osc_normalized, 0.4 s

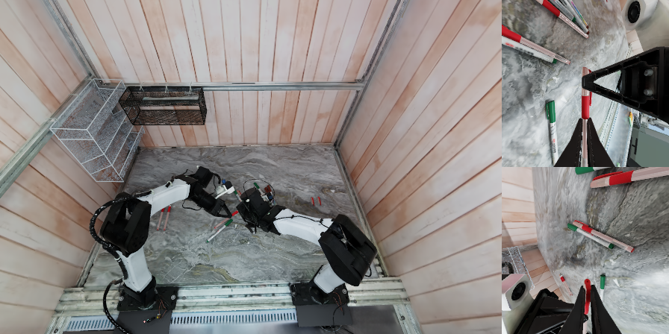R 299 -29 89, 54 44 -72, -56 -46 -69, 9. L 274 25 91, -25 -72 -65, -54 -45 71, 8. Camera -122 -56 889, 63 -2 -78, -3 -100 0

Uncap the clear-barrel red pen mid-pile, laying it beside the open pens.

[0.062, -0.083, 0.002, -0.011, -0.004, -0.011, 1.00, -0.001, -0.001, -0.001, 0.002, 0.003, -0.001, 1.00]
